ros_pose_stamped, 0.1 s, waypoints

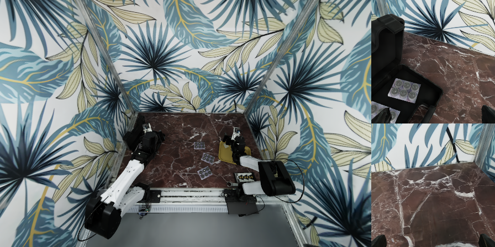R 391 -311 135, 93 -15 -33, -16 -99 0, 93. L 336 262 233, 89 11 -44, 21 -96 19, 93. Camera -103 63 900, 62 -2 -78, -1 -100 2
right_pose: {position: {x: 0.3913, y: -0.3113, z: 0.1345}, orientation: {x: 0.812, y: -0.063, z: 0.579, w: 0.047}}
right_gripper: {position: 0.0928}
left_pose: {position: {x: 0.3355, y: 0.2617, z: 0.2327}, orientation: {x: 0.836, y: 0.139, z: 0.531, w: 0.023}}
left_gripper: {position: 0.0928}

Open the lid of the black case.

left_pose: {position: {x: 0.3704, y: 0.2680, z: 0.2275}, orientation: {x: 0.882, y: 0.066, z: 0.465, w: 0.027}}
